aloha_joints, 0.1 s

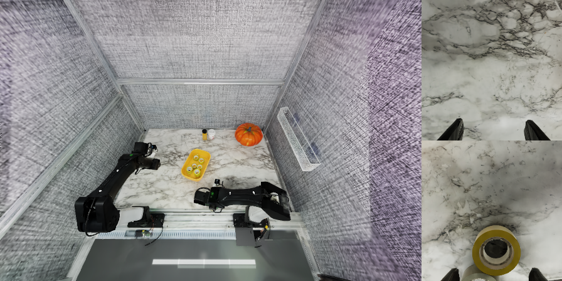R joints 77 82 47 -54 18 85, 101 -103 50, 30 -7 -95, -15 -99 3, 57. L joints 0 74 57 -50 4 7, 296 294 138, 40 -6 -91, -14 -99 0, 56. Camera -123 -70 878, 65 0 -76, 0 -100 0
[-0.003, 1.286, 0.996, -0.866, 0.063, 0.126, 0.60, 1.348, 1.432, 0.813, -0.941, 0.315, 1.480, 0.61]

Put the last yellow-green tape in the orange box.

[-0.003, 1.286, 0.996, -0.866, 0.063, 0.126, 0.60, 1.351, 1.409, 0.812, -0.951, 0.339, 1.501, 0.60]
